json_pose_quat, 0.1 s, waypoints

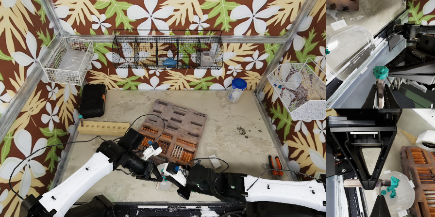R 104 40 178, 30 78 -54, 93 -36 1, 2. L 102 79 184, -28 -75 -60, -22 -56 80, 10. Camera -116 60 885, 63 0 -78, 0 -100 0
{"right": {"position": [0.104, 0.040, 0.178], "rotation": [0.270, -0.722, -0.498, -0.396], "gripper": 0.002}, "left": {"position": [0.102, 0.079, 0.184], "rotation": [0.439, 0.880, -0.163, -0.077], "gripper": 0.010}}

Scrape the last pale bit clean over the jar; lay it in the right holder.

{"right": {"position": [0.104, 0.041, 0.174], "rotation": [0.266, -0.725, -0.500, -0.392], "gripper": 0.000}, "left": {"position": [0.095, 0.081, 0.185], "rotation": [0.445, 0.877, -0.159, -0.086], "gripper": 0.000}}
